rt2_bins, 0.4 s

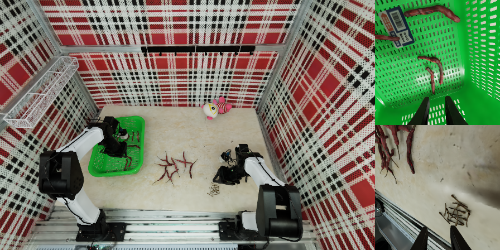R 200 -213 73, 1 58 -81, 4 -81 -58, 27. L 333 268 85, 6 -15 -99, -13 -98 14, 19. Camera -127 -70 878, 64 0 -77, 0 -100 0

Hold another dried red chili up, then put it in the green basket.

0 170 162 150 143 129 105 176 102 60 152 138 117 75 198
